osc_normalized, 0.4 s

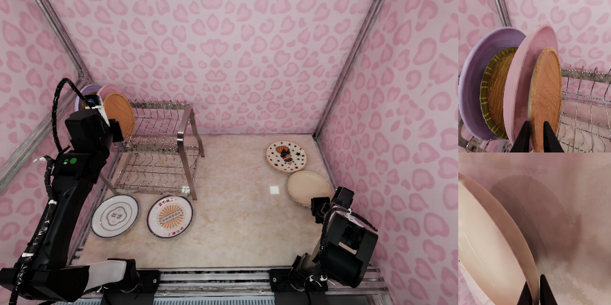R 275 -430 34, 56 3 -83, -83 -4 -56, 6. L 395 347 436, 91 33 -26, 31 -94 -13, 16. Camera -122 -60 890, 64 0 -77, -1 -100 -1

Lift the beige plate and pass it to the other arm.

[0.019, 0.015, 0.251, -0.013, -0.018, 0.033, 1.00, -0.172, -0.040, 0.059, -0.004, 0.000, -0.002, 0.65]
